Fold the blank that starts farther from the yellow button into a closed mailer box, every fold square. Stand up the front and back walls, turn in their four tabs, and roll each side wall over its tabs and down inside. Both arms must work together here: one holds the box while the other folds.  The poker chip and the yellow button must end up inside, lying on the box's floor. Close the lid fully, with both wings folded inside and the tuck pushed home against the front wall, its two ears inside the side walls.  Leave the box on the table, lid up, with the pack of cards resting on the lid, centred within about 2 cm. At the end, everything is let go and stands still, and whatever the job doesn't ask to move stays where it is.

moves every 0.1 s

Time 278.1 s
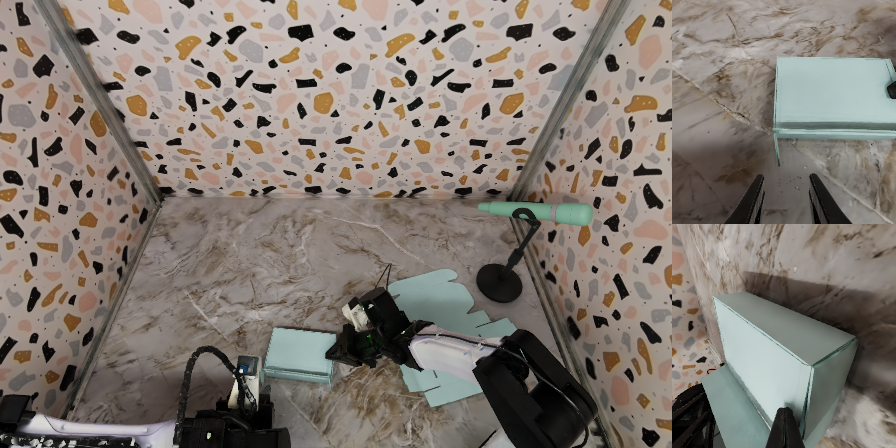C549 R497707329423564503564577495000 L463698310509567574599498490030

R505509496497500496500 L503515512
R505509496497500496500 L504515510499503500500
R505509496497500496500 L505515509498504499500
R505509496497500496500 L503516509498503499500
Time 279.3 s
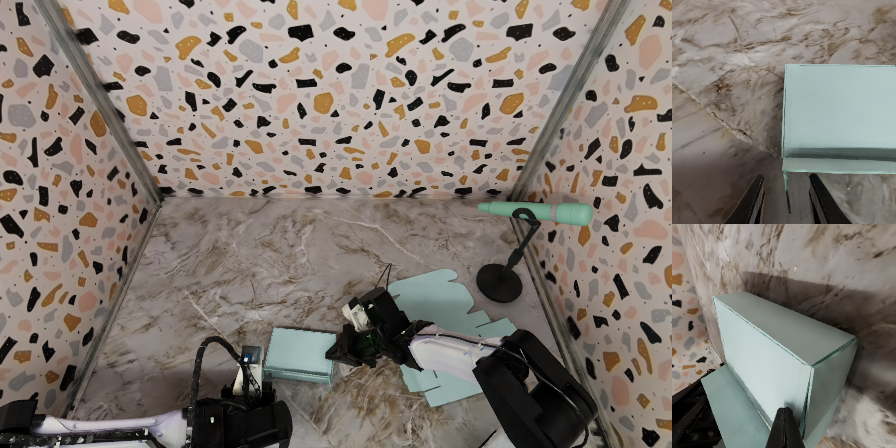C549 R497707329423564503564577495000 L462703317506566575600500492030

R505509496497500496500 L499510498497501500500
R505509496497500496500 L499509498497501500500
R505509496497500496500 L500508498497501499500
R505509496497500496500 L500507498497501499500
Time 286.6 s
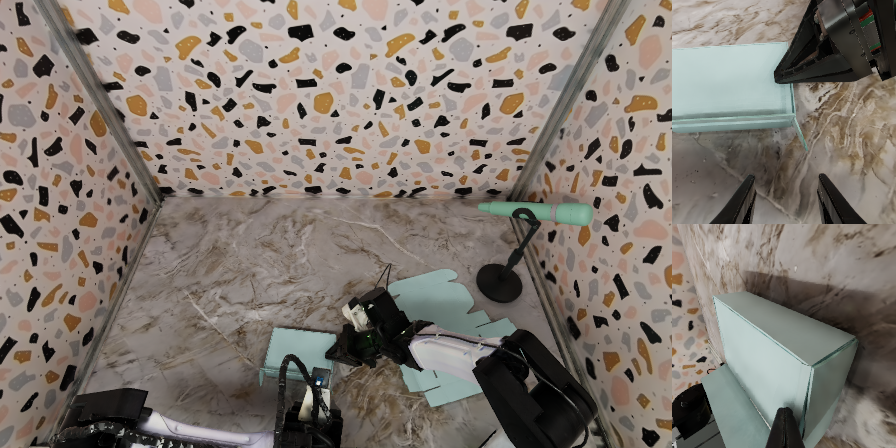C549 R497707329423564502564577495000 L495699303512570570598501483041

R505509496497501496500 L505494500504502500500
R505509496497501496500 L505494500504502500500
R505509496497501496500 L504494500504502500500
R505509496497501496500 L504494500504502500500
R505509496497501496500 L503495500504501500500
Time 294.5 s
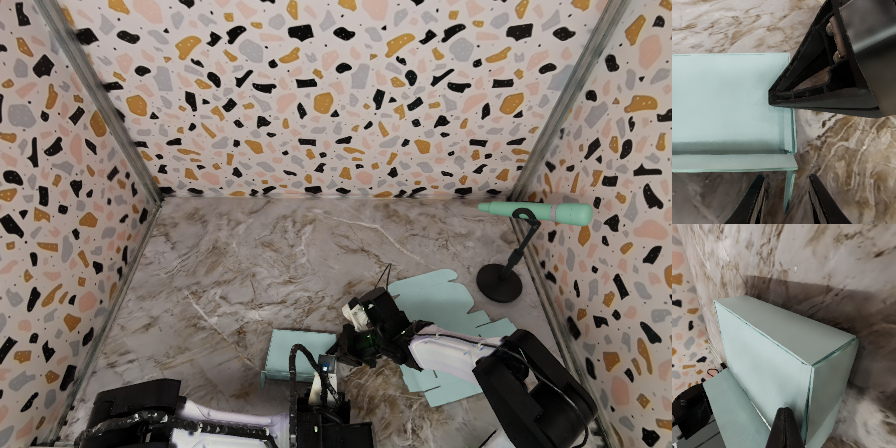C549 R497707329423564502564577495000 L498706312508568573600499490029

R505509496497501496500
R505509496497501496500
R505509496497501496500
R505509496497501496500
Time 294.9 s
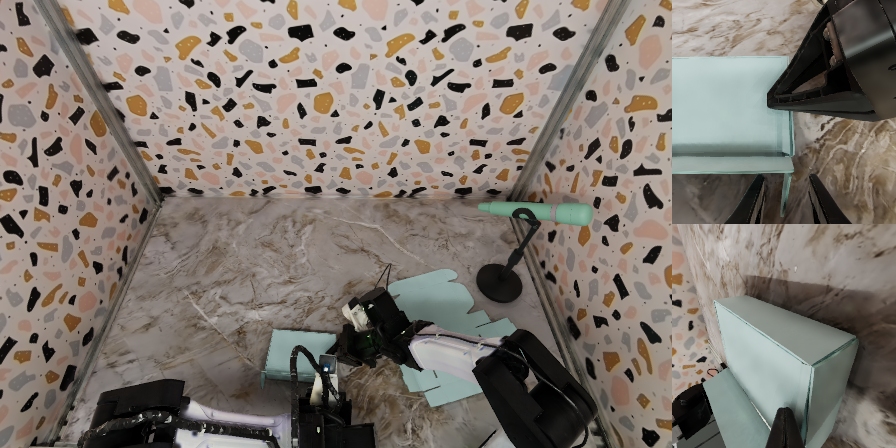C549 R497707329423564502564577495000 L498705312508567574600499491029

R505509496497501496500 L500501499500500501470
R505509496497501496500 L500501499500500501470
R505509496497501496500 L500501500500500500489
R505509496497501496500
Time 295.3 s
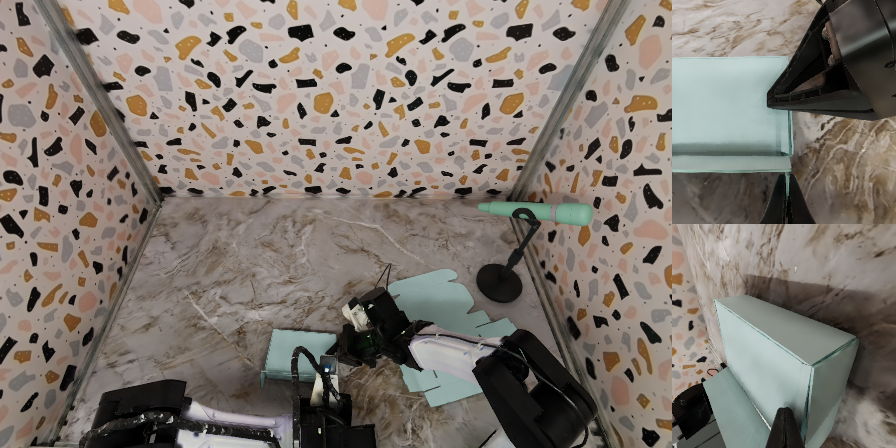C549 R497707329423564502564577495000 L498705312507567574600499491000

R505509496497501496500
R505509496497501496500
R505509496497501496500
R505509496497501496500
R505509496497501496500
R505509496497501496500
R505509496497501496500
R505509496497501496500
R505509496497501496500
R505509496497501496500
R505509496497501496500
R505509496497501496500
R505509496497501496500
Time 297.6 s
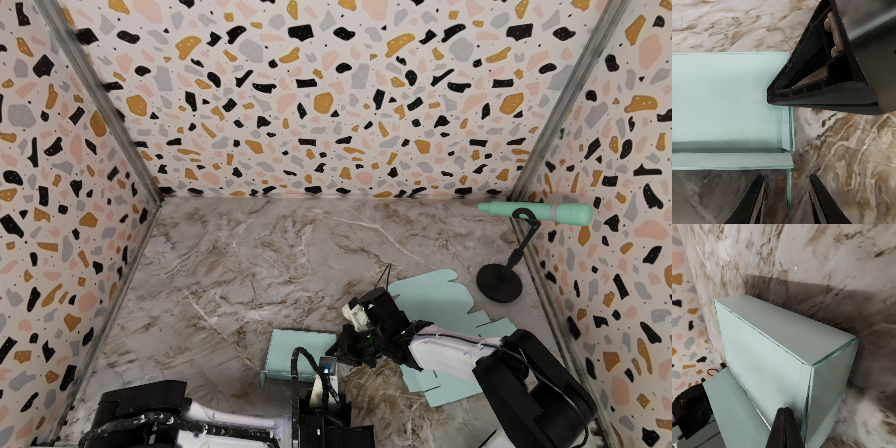C549 R497707329423564502564577495000 L498706311508567574600499490029

R505509496497501496500 L501498501
R505509496497501496500 L501498501
R505509496497501496500 L502498500
R505509496497501496500 L502498500
R505509496497501496500 L502498501
R505509496497501496500 L502498501
R505509496497501496500 L501499501
R505509496497501496500 L501499500
R505509496497501496500
R505509496497501496500 L496496496500499501494
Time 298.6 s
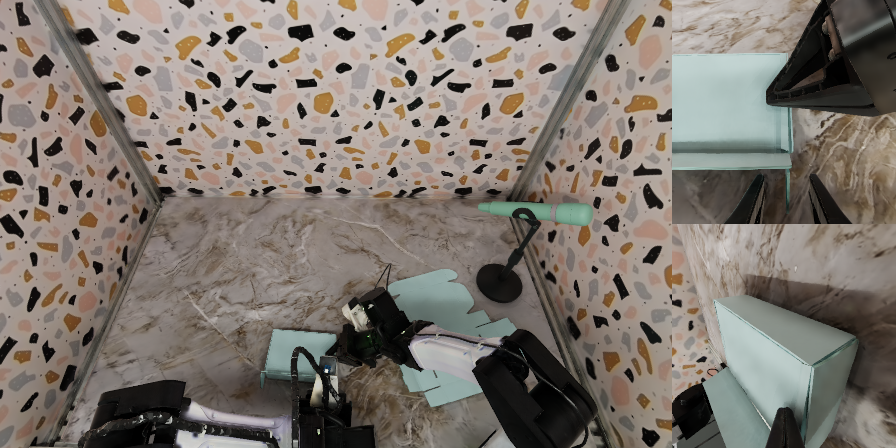C549 R497707329423564502564577495000 L498705311508567574600499490028

R505509496497501496500 L491492491500498503494
R505509496497501496500 L490486485500498503500
R505509496497501496500 L491482480
R505509496497501496500 L491481482495502502500
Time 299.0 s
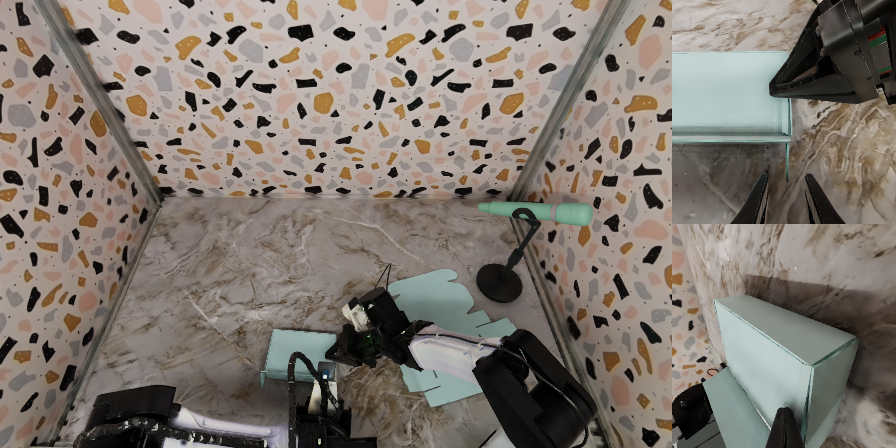C549 R497707329423564502564577495000 L498701306508568573600499490024

R505509496497501496500 L490483486490504502500
R505509496497501496500 L483483495483506502500
R505509496497501497500 L479484502478507502500
R505509496497501497500 L477489513475508500500
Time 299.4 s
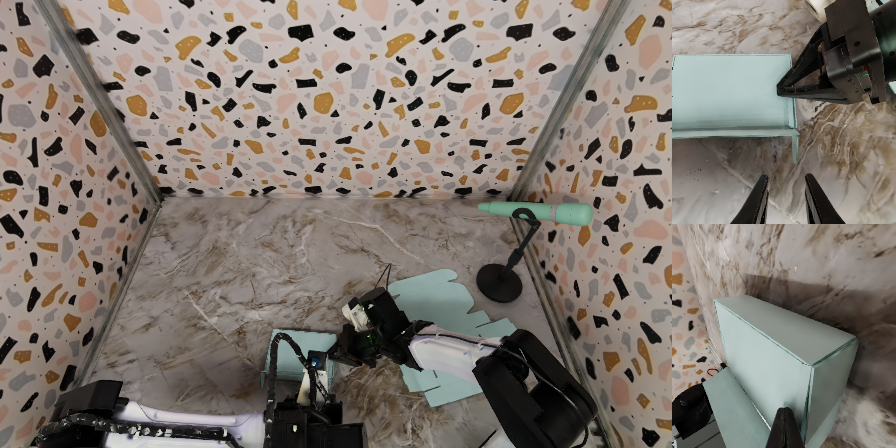C549 R497707329423564502564577495000 L494692307512577563599494488024

R505509496497501496500 L479495517474511499500
R505509496497501496500 L480506520474512498500
R505509496497501496500 L481515521473513499500
R505509496497501496500 L486522522481509498500
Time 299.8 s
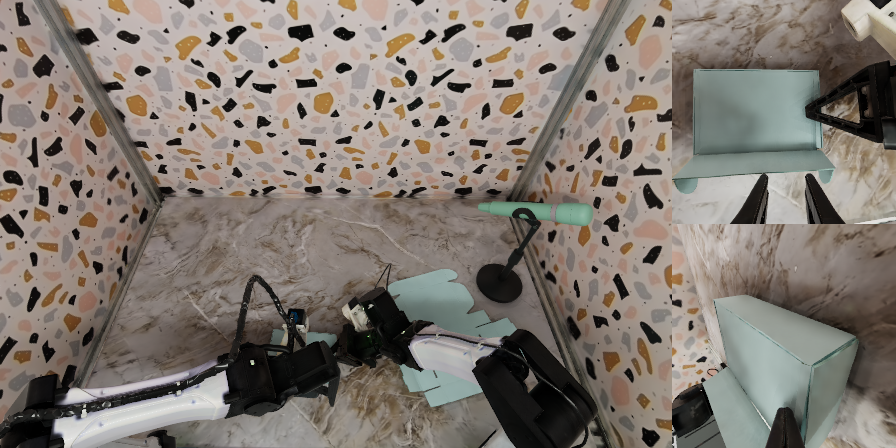C549 R497707329423564502564577495000 L485689318516588544599488490024

R505509496497501496500 L492524522489504496500
R505509496497501496500 L498528507494503497500
R505509496497501496500 L500530496495502498500
R505509496497501496500 L501527486496502499500
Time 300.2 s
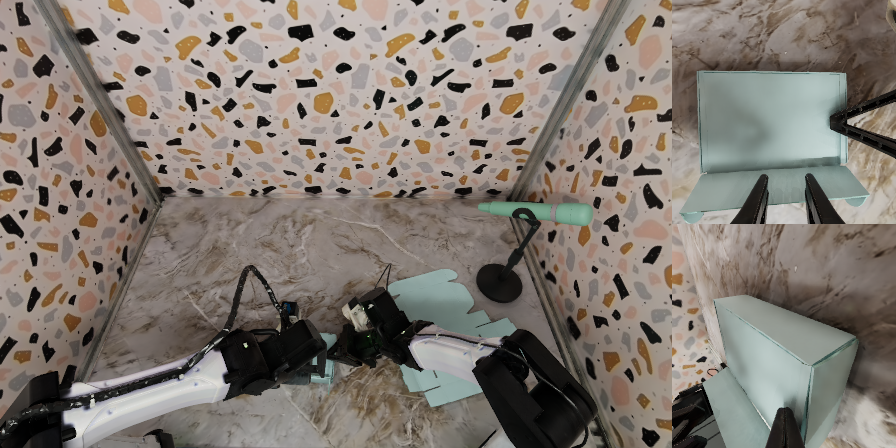C549 R497707329423564502564577495000 L481695321516591538599487490024

R505509496497501496500 L501522481497501499500
R505509496497501496500 L503514485
R505509496497501496500 L506507491506498496500
R505509496497501496500 L508503498513495495500
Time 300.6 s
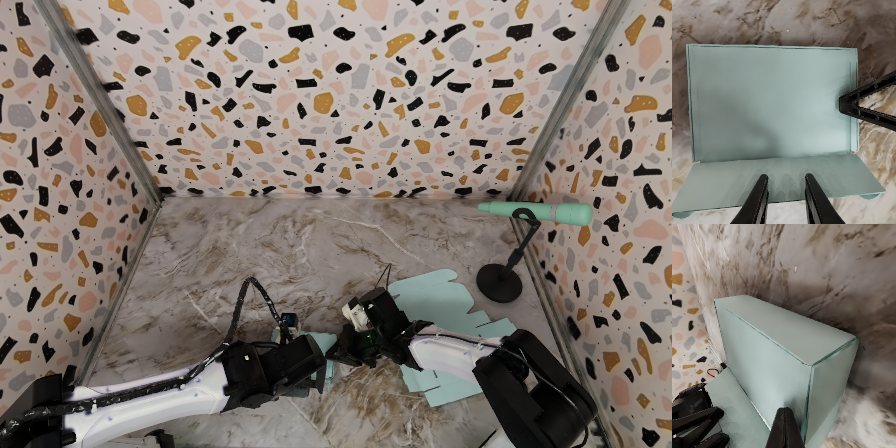C549 R497707329423564502564577495000 L481699317516591539599487490024

R505509496497501496500 L507506497519494495500
R505509496497501496500 L507507498522493495500
R505509496497501496500 L504505502518493495500
R505509496497501496500 L503504504512494496500
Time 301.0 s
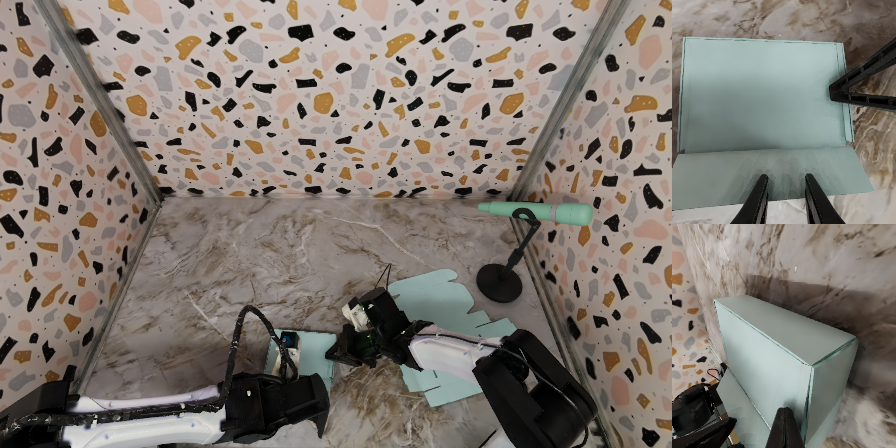C549 R497707329423564502564577495000 L483700313518583553598486489024

R505509496497501496500 L502503504507496497500
R505509496497501496500 L500506500504499499500
R505509496497501496500 L499510496502501501500
R505509496497501496500 L499511494
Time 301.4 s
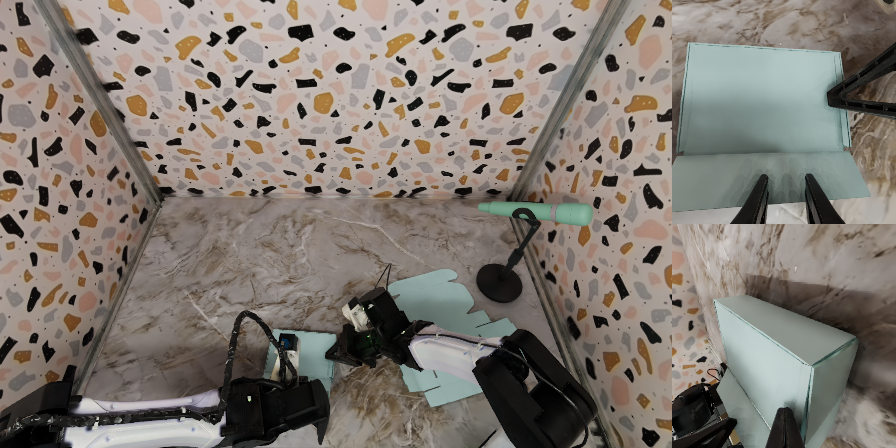C549 R497707329423564502564577495000 L483700313518580557598486489024

R505509496497501496500 L499510496500501501500
R505509496497501496500 L498508498
R505509496497501496500 L498508500
R505509496497501496500 L498508500
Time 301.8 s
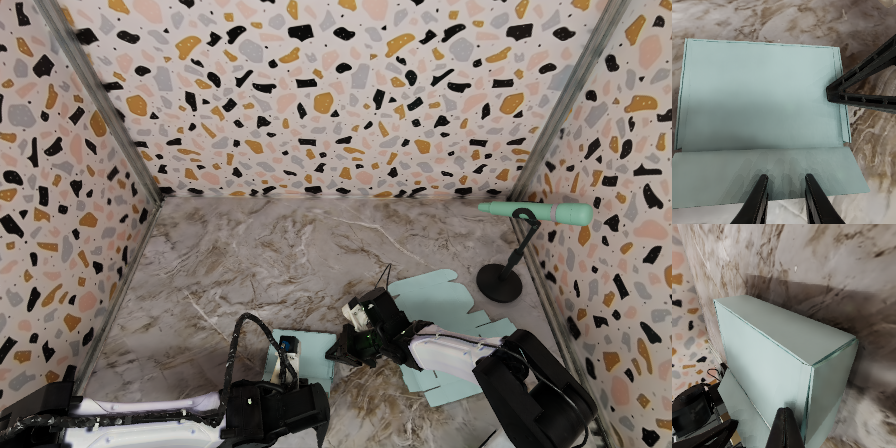C549 R497707329423564502564577495000 L483701312518580557598486489024

R505509496497501496500 L498508499
R505509496497501496500 L499508499
R505509496497501496500 L499506500
R505509496497501496500 L501504500
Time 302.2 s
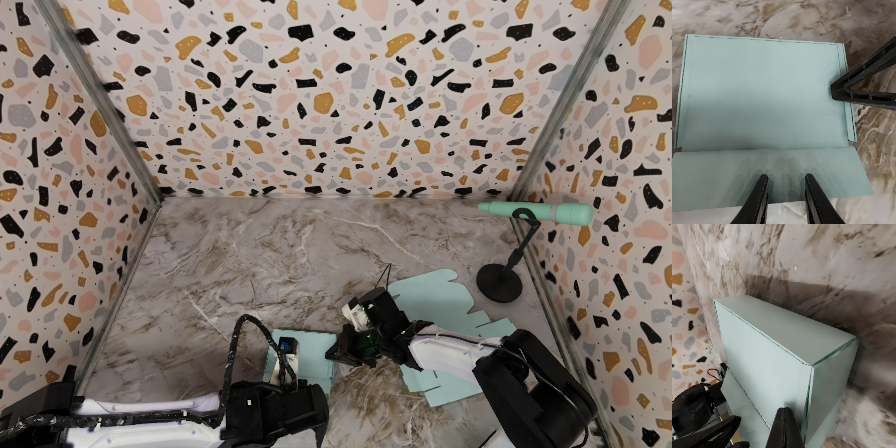C549 R497707329423564502564577495000 L483702312518581557598486489024

R505509496497501496500 L501503500
R505509496497501496500 L500503500
R505509496497501496500 L499503500
R505509496497501496500 L499502500
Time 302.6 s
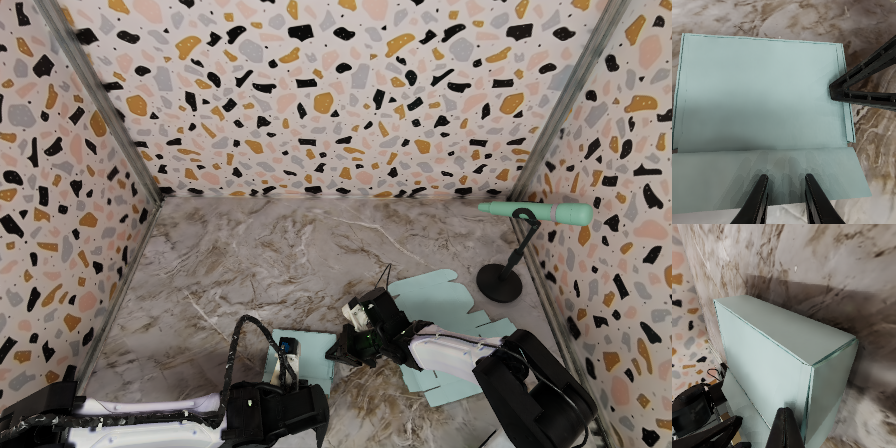C549 R497707329423564502564577495000 L483702312518580557598486489024

R505509496497501496500
R505509496497501496500
R505509496497501496500
R505509496497501496500
R505509496497501496500 L499500499500499500500
R505509496497501496500 L498499498500497501500
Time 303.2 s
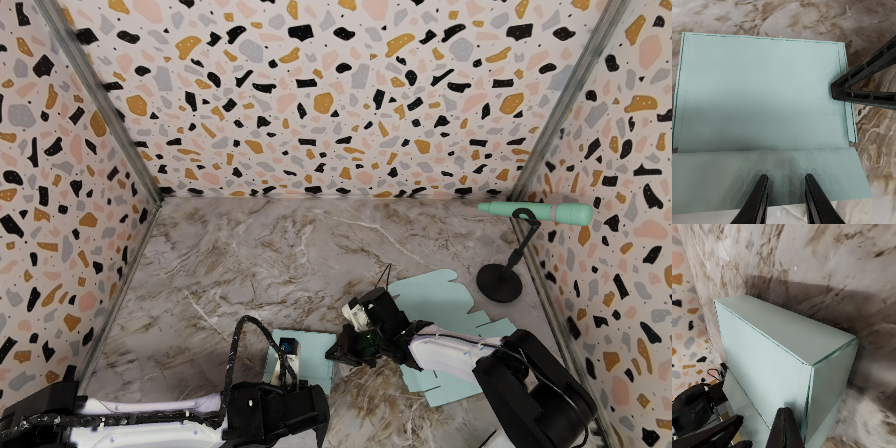C549 R497707329423564502564577495000 L483703312518580557598486489024

R505509496497501496500 L501500497500497500500
R505509496497501496500 L504501497500498499500
R505509496497501496500 L505499499
R505509496497501496500 L505500499
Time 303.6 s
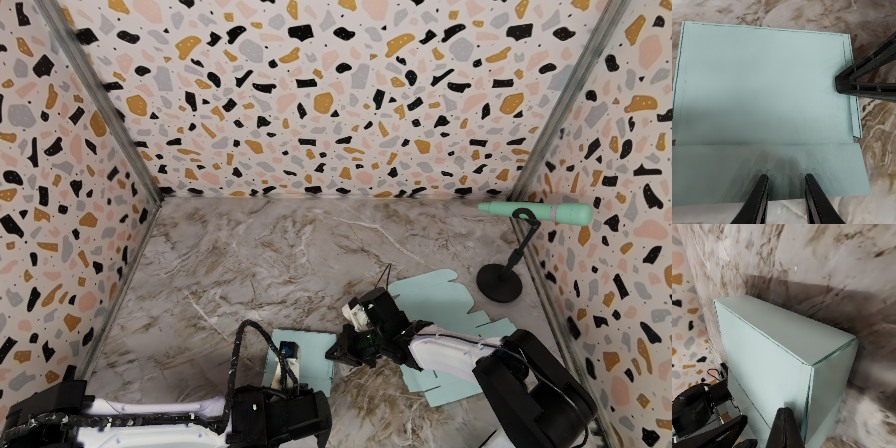C549 R497707329423564502564577495000 L483704311516581557599487491024

R505509496497501496500 L505502499
R505509496497501496500 L505503499
R505509496497501496500 L504505500
R505509496497501496500 L502507500
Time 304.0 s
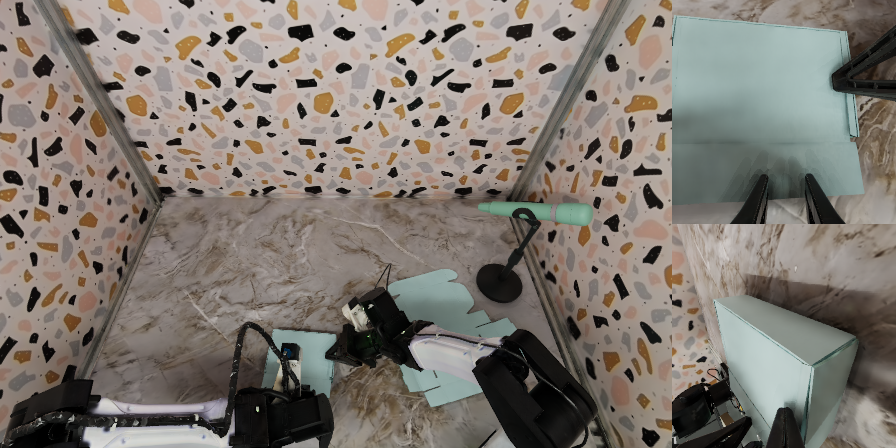C549 R497707329423564502564577495000 L484705311517580557599486491024

R505509496497501496500 L501507500
R505509496497501496500 L501508500
R505509496497501496500 L502507501501501498500
R505509496497501497500 L502507501
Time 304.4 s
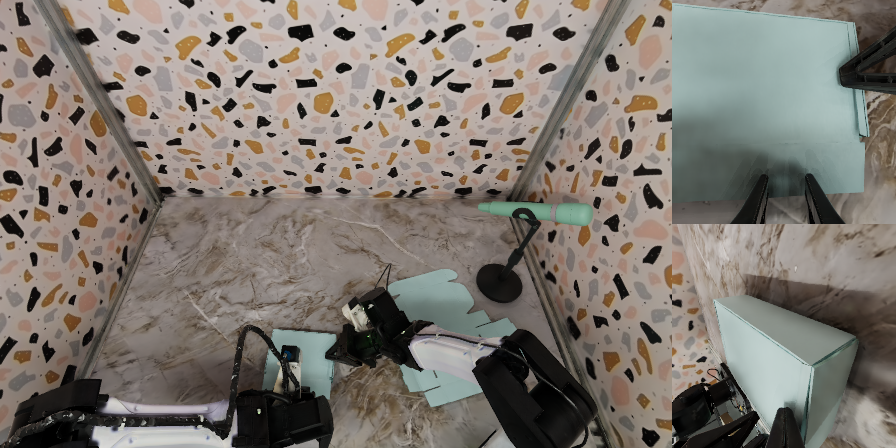C549 R497707329423564502564577495000 L483708310517580557599486491024

R505509496497501496500 L503507502
R505509496497501496500 L504507503
R505509496497501496500 L504506504
R505509496497501496500 L502506505
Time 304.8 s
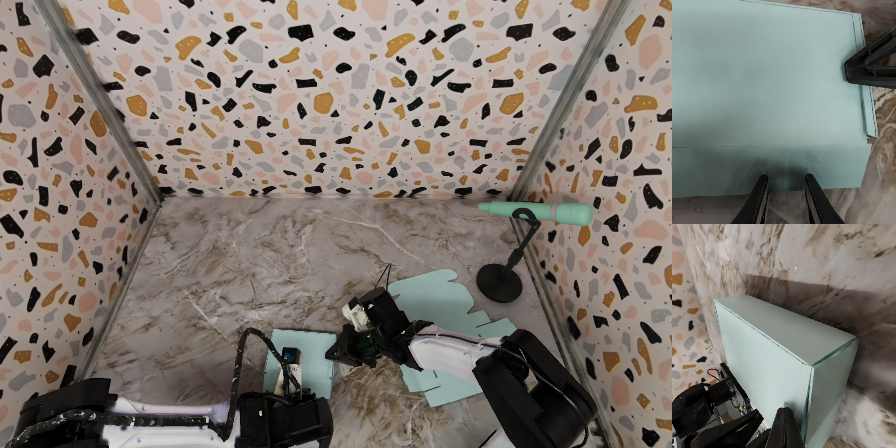C549 R497707329423564502564577495000 L484710311518580557598485491024

R505509496497501496500 L502505506500502501500
R505509496497501496500 L501505506
R505509496497501496500 L501504508
R505509496497501496500 L500505511
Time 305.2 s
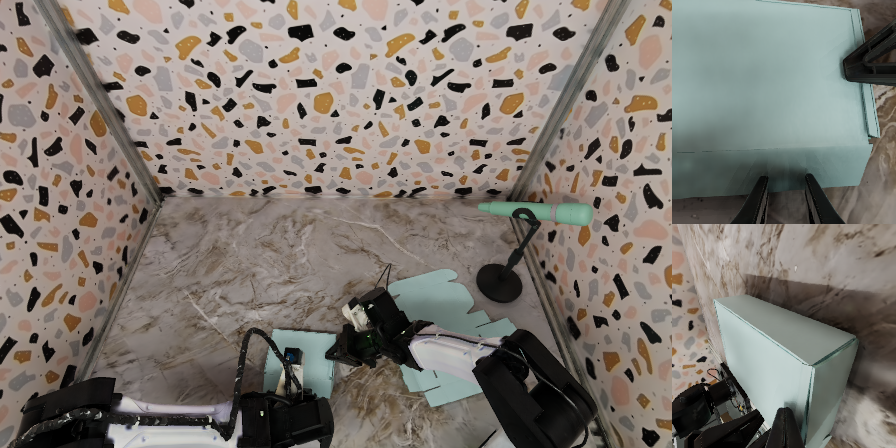C549 R497707329423564502564577495000 L484711311518580557598486489024

R505509496497501496500 L500500500
R505509496497500496500 L500500500
R505509495497500497500
R505509496497500497500
R505509496497500497500 L493497496499499502500
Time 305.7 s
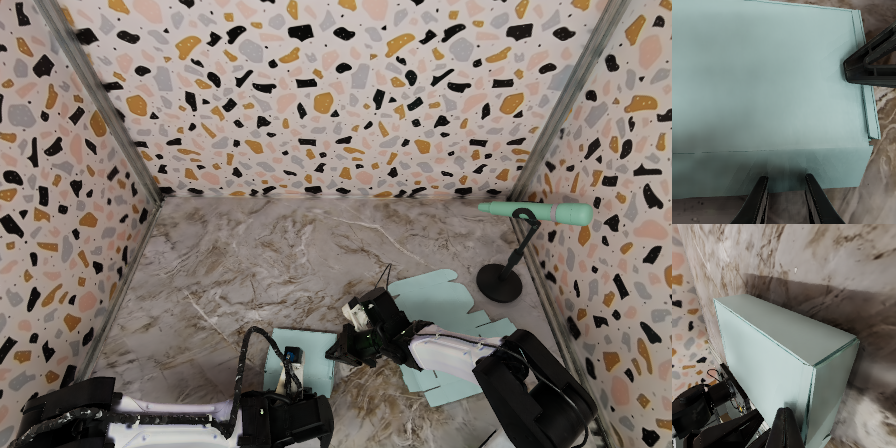C549 R497707329423564503564577496000 L484711311518580557598486489024

R505509495496500496500 L487494492499498504500
R505509495496500496500 L477486488500498505500
R505509495497500497500 L470477485501498504500
R504509496497500497500 L462474487503498501500
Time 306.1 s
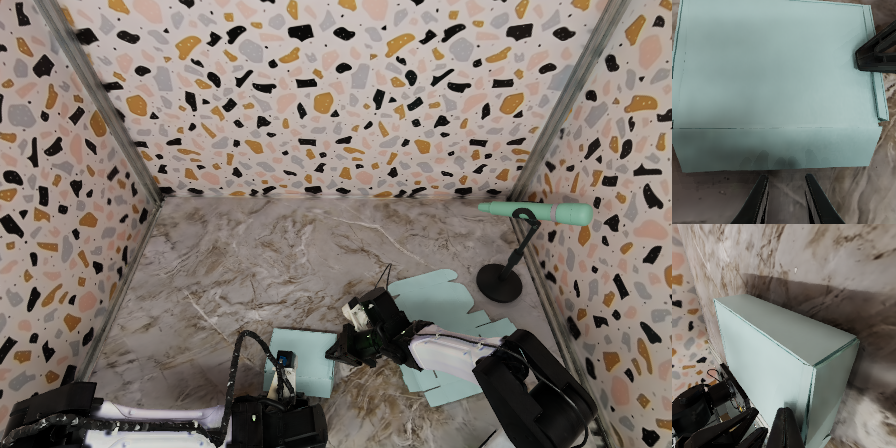C549 R497707329423564503564577496000 L479707308516580558599488489024

R504509496497500497500 L455479490504497501500
R505509495496500496500 L456489493503497503500
R505509495496500496500 L460496497504498503500
R505509495497500496500 L467500499504499501500
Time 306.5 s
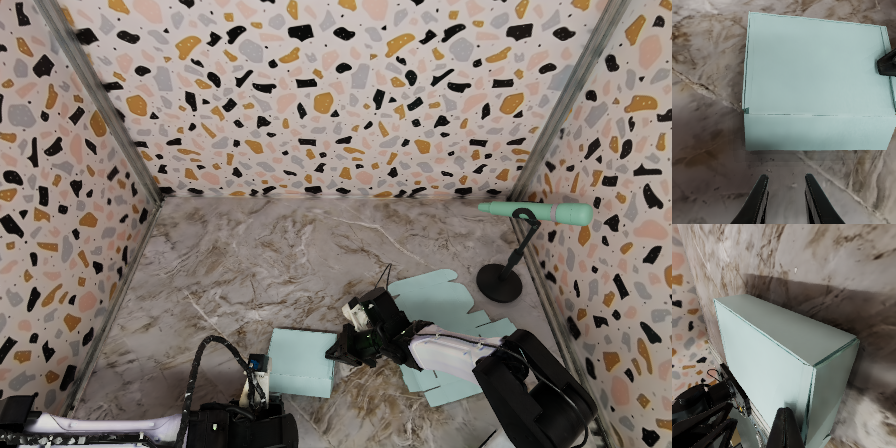C549 R497707329423564503564577496000 L468703306516578561599487491024

R504509496497500497500 L470502500504500500500
R505509496497500497500 L476500500504500499500
R505509496497500497500 L482499501503500500500
R505509495497500497500 L485500501503500501500
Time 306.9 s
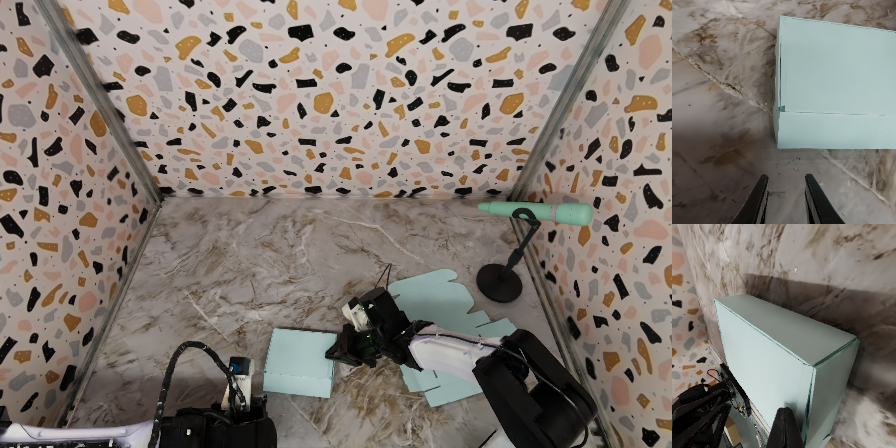C549 R497707329423564503564577496000 L461704306518575563598484491024

R505509495496500496500 L486500501
R505509495496500496500 L489500501
R505509495497500496500 L490501500502501500500
R504509496497500497500 L490503500
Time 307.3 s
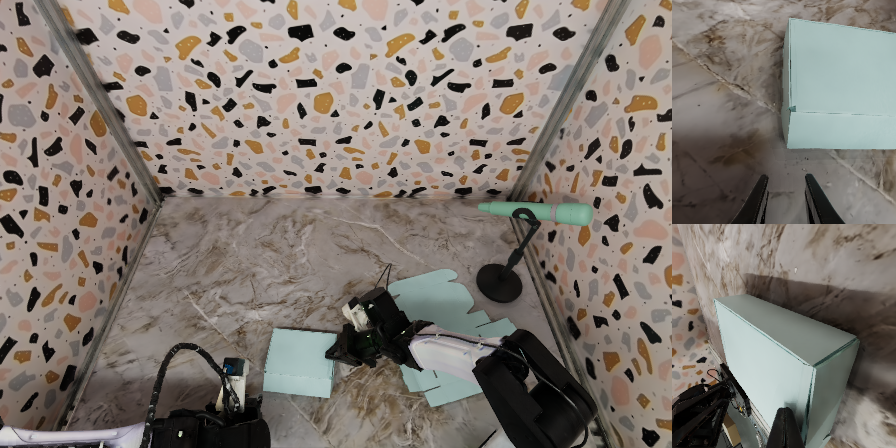C549 R497707329423564503564577496000 L459704306518575564598483491024

R505509496497500497500 L488504500501501500500
R505509496497500497500 L492502500
R505509495497500496500 L495500500
R505509495496500496500 L497500500
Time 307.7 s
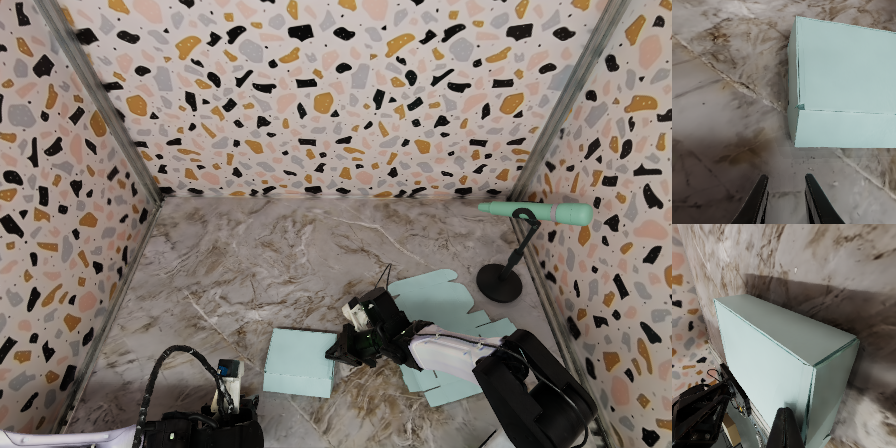C549 R497707329423564503564577496000 L457705306520574564598482491024

R505509495497500496500 L497501500
R504509496497500497500 L497501500
R505509496497500497500 L497500500
R505509496497500497500 L497500500
R505509495497500496500 L498500500
R505509495496500496500
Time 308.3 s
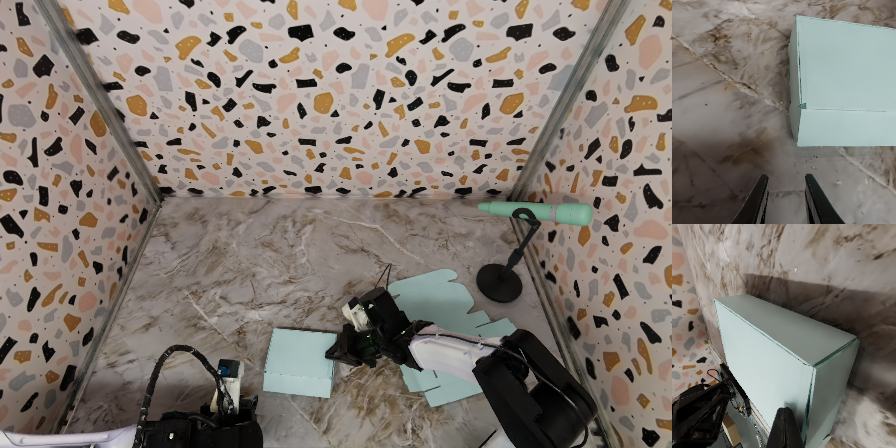C549 R497707329423564503564577496000 L457705306519574564598483490024

R505509495496500496500
R504509496497500497500
R504509496497500497500 L501499501502503505536
R504509496497500497500 L503499502504507510536
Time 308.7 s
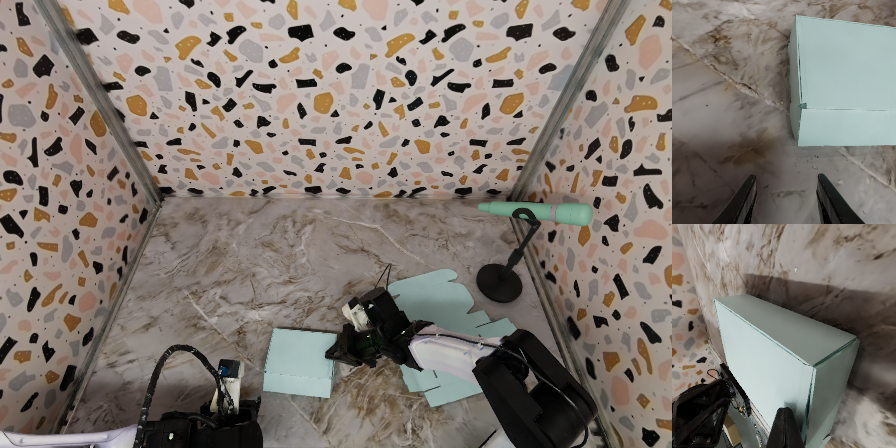C549 R497707329423564503564577496000 L456705306519574565598485488049

R505509495497500496500 L505498502506511515520
R505509495496500496500 L508496503507513517500
R505509495496500496500 L512492502507515517500
R505509496497500497500 L515488503507515516500
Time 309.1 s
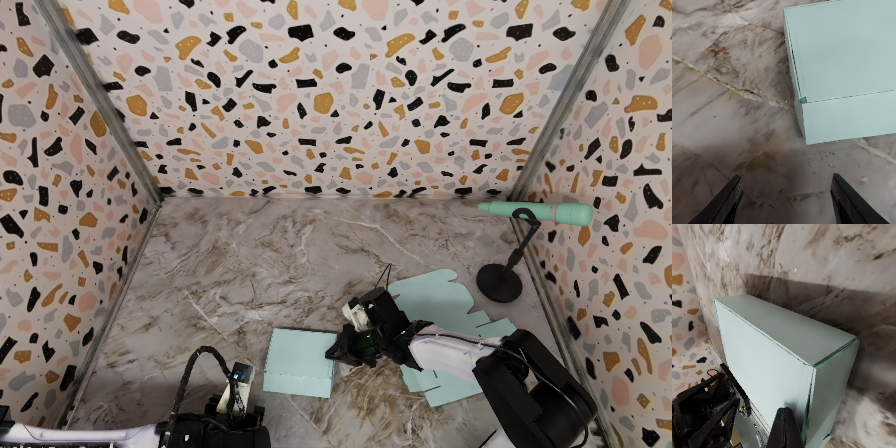C549 R497707329423564503564577496000 L456707306512574567597507476060

R504508496497500497500 L516488503508515516500
R504509496497500497500 L515489504508515517500
R505509495497500497500 L514490503508516518500
R505509495497500497500 L515489503508516517500
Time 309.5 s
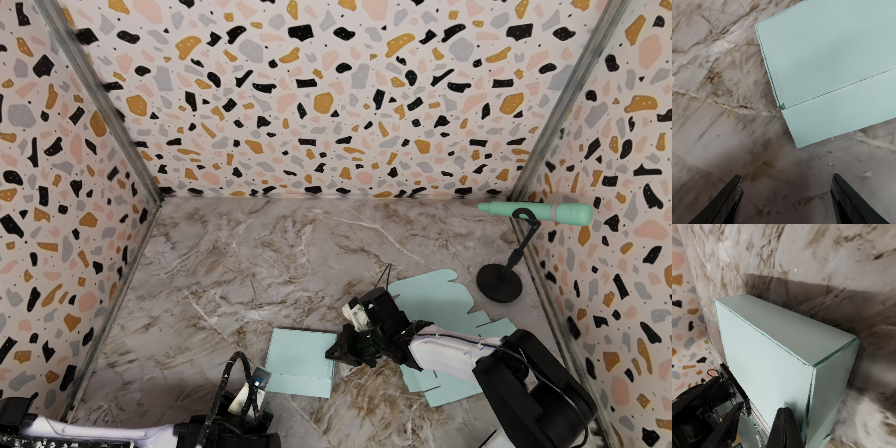C549 R497707329423564503564577496000 L459706307508571570589527462060

R505509495496500496500 L515489503508516517500
R505509495496500496500 L515490503508515518500
R505509495497500496500 L515490503508515518500
R505509496497500497500 L515490503508515518500
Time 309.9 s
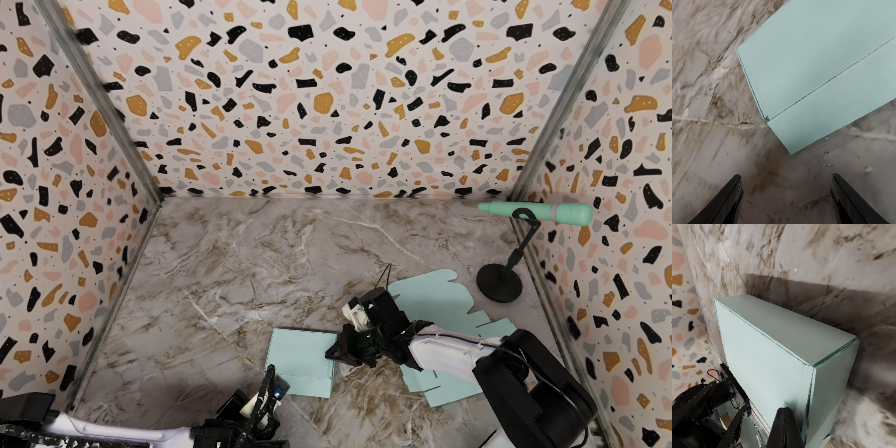C549 R497707329423564503564577496000 L462705307506568573575546451060

R505509496497500497500 L514490503508515518500
R505509496497500497500 L514491503508516519500
R505509495497500497500 L514491502508516519500
R505509495496500496500 L515491502508516519500
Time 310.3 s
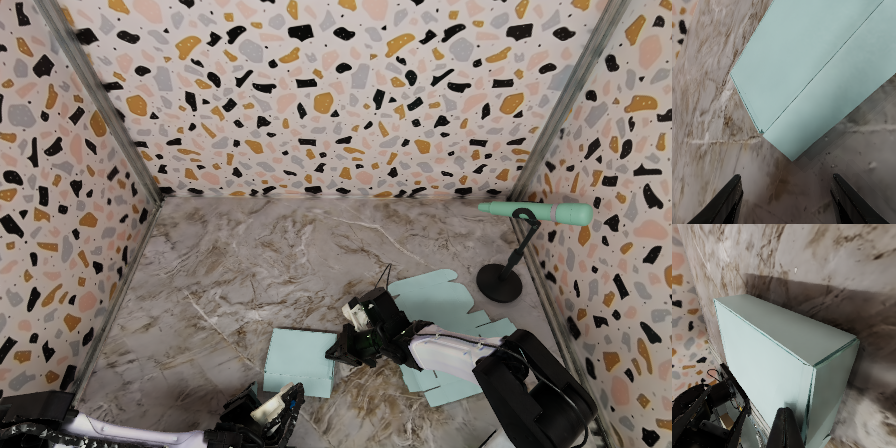C549 R497707329423564503564577496000 L464704307505564577555563445060

R505509495496500496500 L516491502508515519500
R505509495497500496500 L516491503508515519500
R504508496497500497500 L515491502508515518500
R504509496497500497500 L515491502507516518500
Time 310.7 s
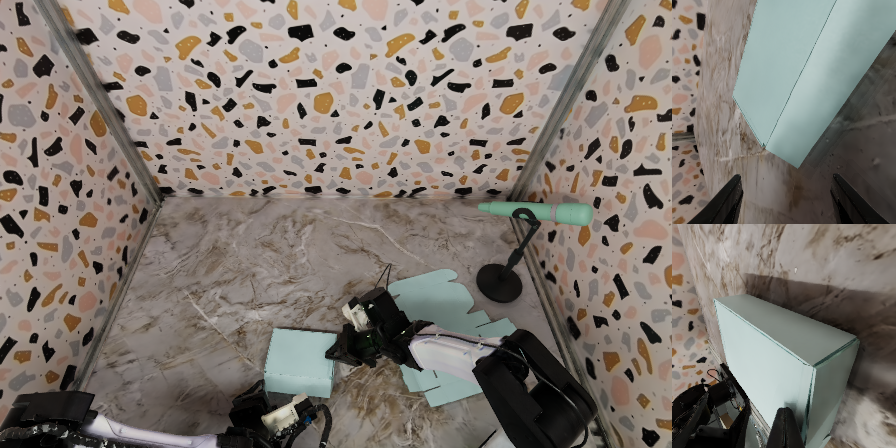C549 R497707329423564503564577496000 L466703308504560580532575442060

R505509496497500497500 L517492502507516518500
R505509495497500497500 L520492502508516518500
R505509495497500496500 L521494502508516517500
R505509495496500496500 L521496502508516516500
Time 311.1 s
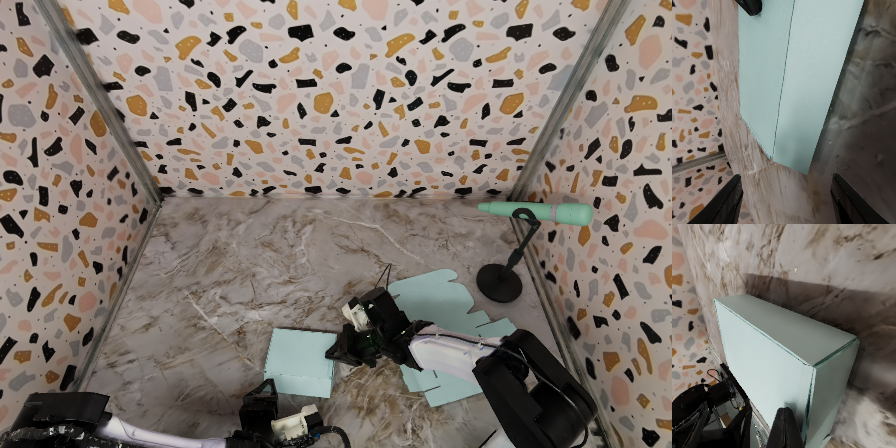C549 R497707329423564503564577496000 L469703308505555583506583444060

R505509495496500496500 L520501502506512509500
R505509496497500497500 L519507502504508503500
R505509496497500497500 L517516503503504499500
R504509496497500497500 L513523504502502497500
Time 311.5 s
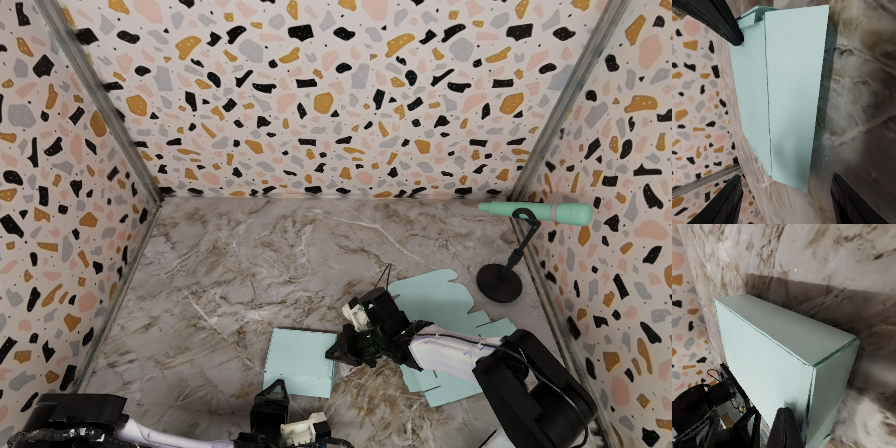C549 R497707329423564503564577496000 L473706308509553584495585447060

R505509495497500497500 L510521508502502498500
R505509495496500496500 L508516512502503500500
R505509495496500496500 L508507517
R505509495497500496500 L509503519
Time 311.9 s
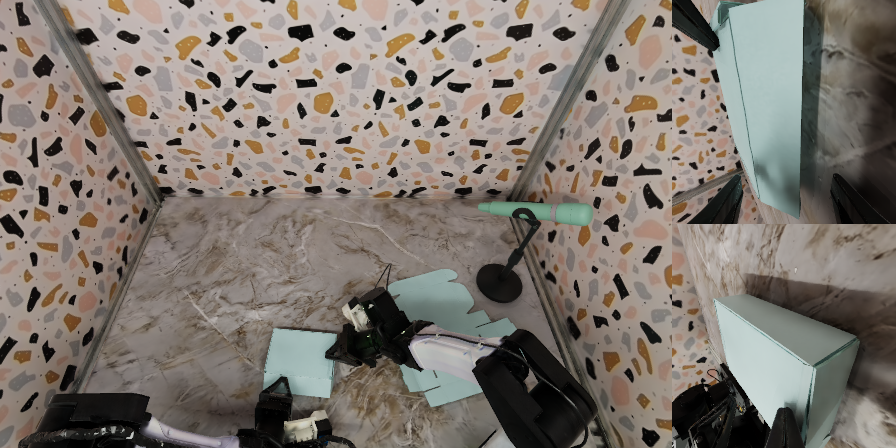C549 R497707329423564503564577496000 L473711311509551585492586449060

R504508496497500497500 L508503519
R505509496497500497500 L508503518498501497500
R504509496497500497500 L506504513497501497500
R505509495497500497500 L503504509497500497500
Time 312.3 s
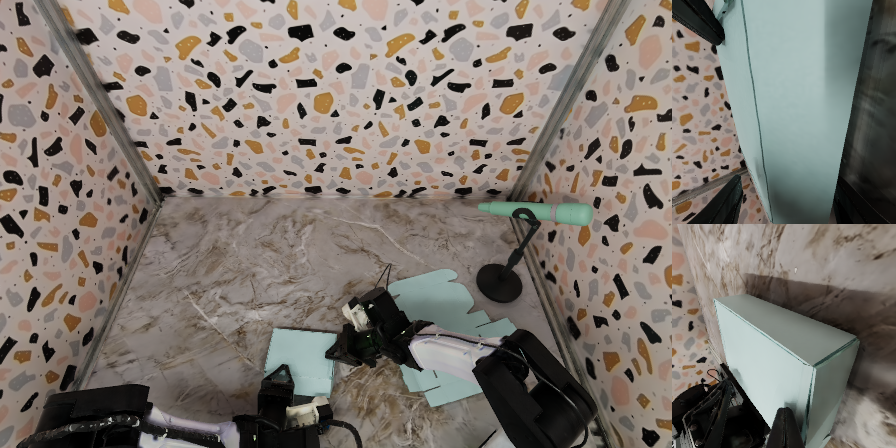C549 R497707329423564503564577496000 L473710319507549587492587451060

R505509495497500496500 L500502502496500498500
R505509495496500496500 L497500498496499500500
R505509495496500496500 L497494496496500500500
R505509496497500497500 L499488495497499498500
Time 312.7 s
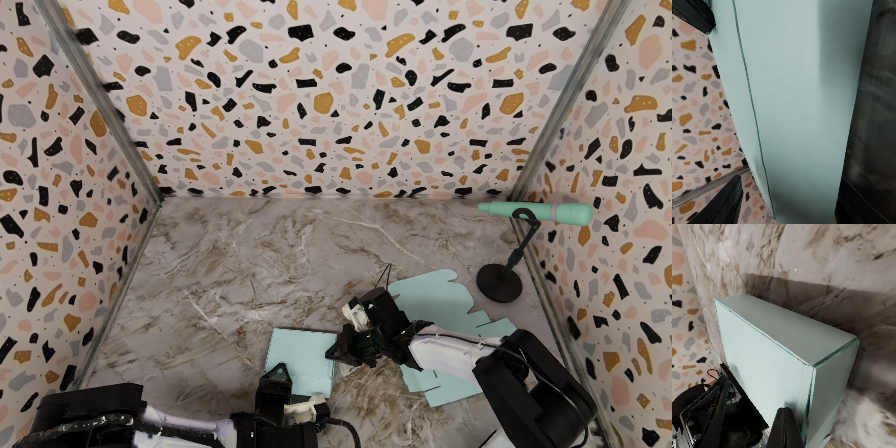C549 R497707329423564503564577496000 L471710319505550586488586450060

R505509496497500497500 L504482495497499496500
R504509496497500497500 L507480495498499495500
R505509495497500497500 L508478496498499494500
R505509495497500496500 L509477496499500494500
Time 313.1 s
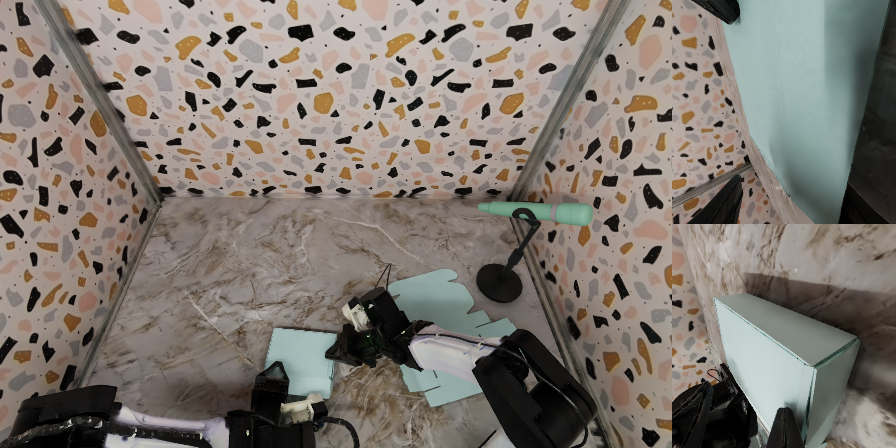C549 R497707329423564503564577496000 L470705318504552586487585449060

R505509495496500496500 L510476498499500494500
R505509495496500496500 L511477499499500494500
R505509496497500497500 L512478503499501494500
R505509496497500497500 L512479506499501494500
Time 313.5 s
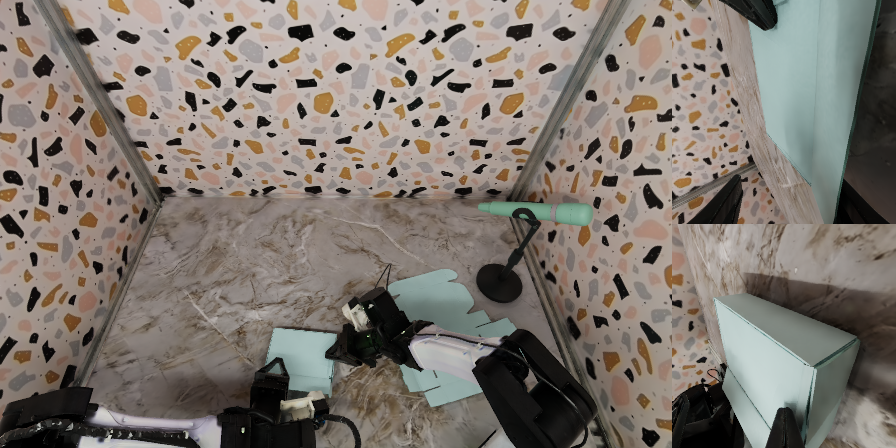C549 R497707329423564503564577496000 L471699318506551586488586450060

R505509495497500497500 L514481509499502494500
R505509495497500496500 L515482514499501493500
R505509495496500496500 L513486513499500493500
R505509495496500496500 L511488511499499491500
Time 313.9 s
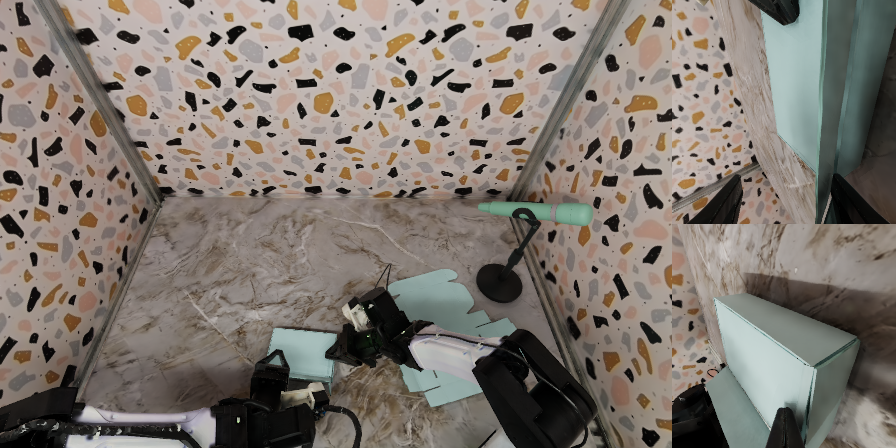C549 R497707329423564503564577496000 L471697321505552585487585449060

R505509496497500497500 L506491499500497491500
R505508496497500497500 L501493489500495491500
R505509495497500497500 L503494481500495490500
R505509495497500497500 L505493477500495489500
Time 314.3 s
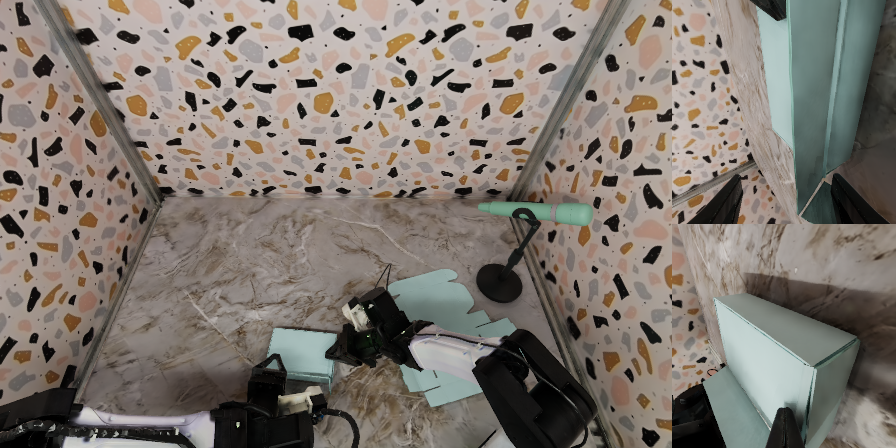C549 R497707329423564503564577496000 L470697318505553585490585448060

R505509495497500496500 L505493480500491484500
R505509495496500496500 L504495484499488480500
R505509495496500496500 L500497489498484477500
R505508496497500497500 L499497492498483475500
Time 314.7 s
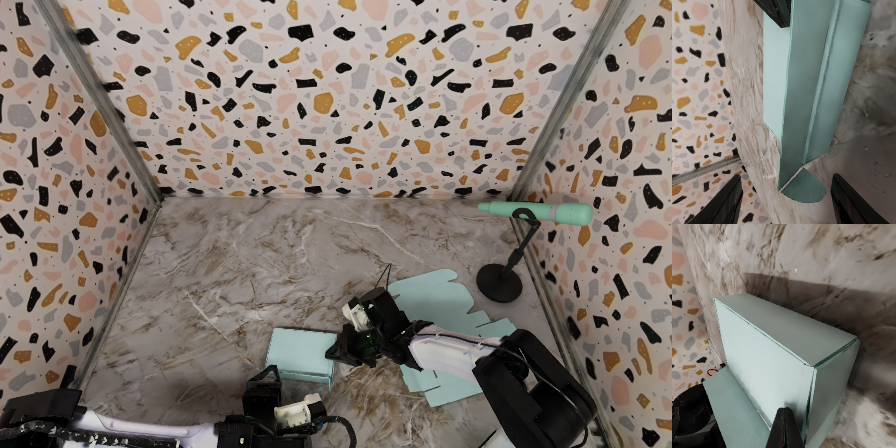C549 R497707329423564503564577496000 L470697313505554584506584446060

R505509496497500497500 L500496494498482474500
R505509496497500497500 L500497494498482474500
R505509495497500497500 L501497494497482474500
R505509495497500496500 L500498494496482474500
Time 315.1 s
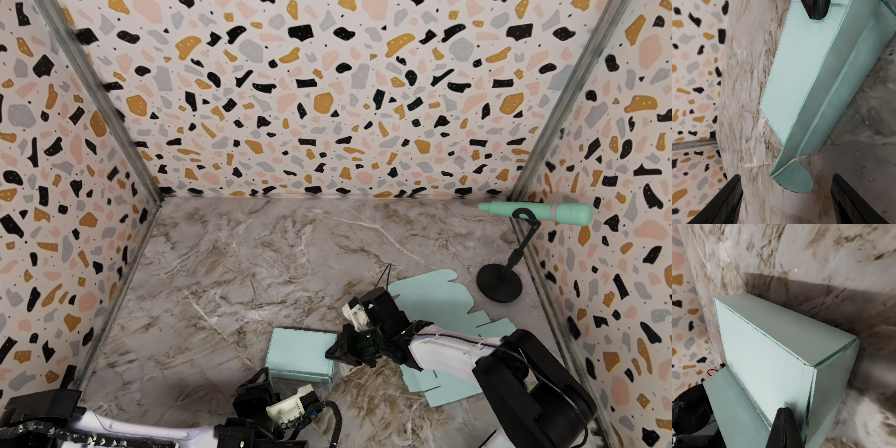C549 R497707329423564503564577496000 L468696312503554584532579448060

R505509495496500496500 L500499494496482474500
R505509495496500496500 L501499493495482474500
R505509496497500497500 L501499493495482474500
R505509496497500497500 L501499493495482474500
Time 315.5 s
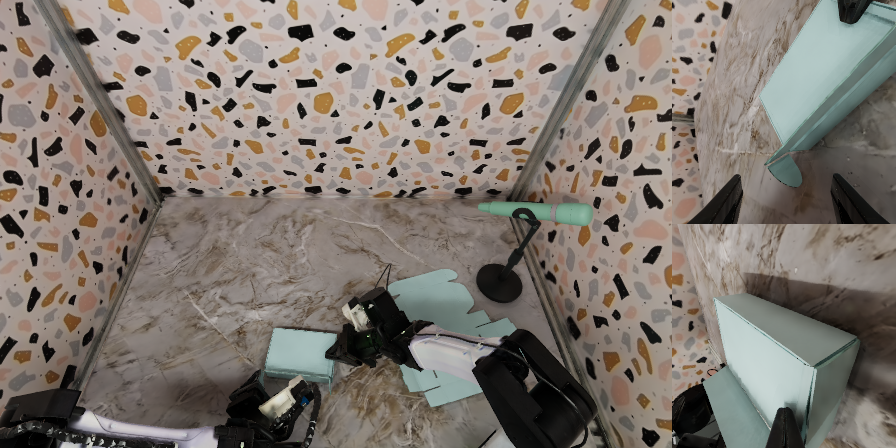C549 R497707329423564503564577496000 L467696311501556583555569453060

R505508496497500497500 L500499493495482474500
R505509495497500496500 L500499492494483474500
R505509495497500496500 L500498492494483474500
R505509495497500497500 L500498492494483474500
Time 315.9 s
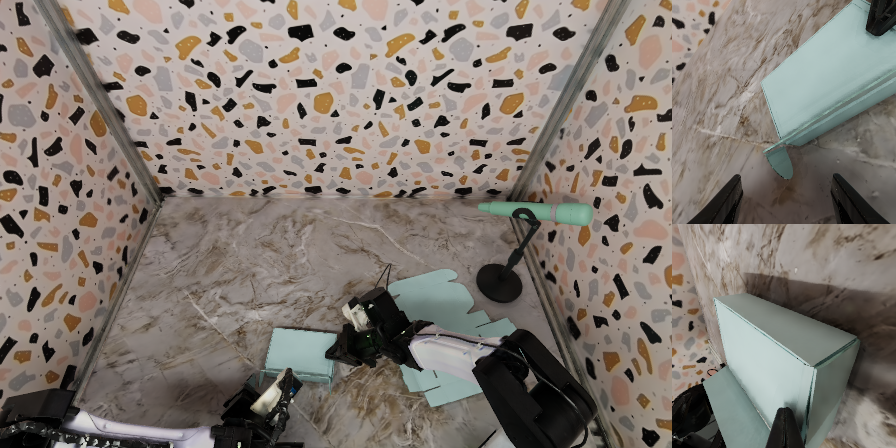C549 R497707329423564503564577496000 L465697310501559581575553461060

R505509496497500497500 L499499492495482474500
R505509495497500497500 L499500492495482475500
R505509495496500496500 L498500492495482475500
R505509495496500496500 L497500492494482475500
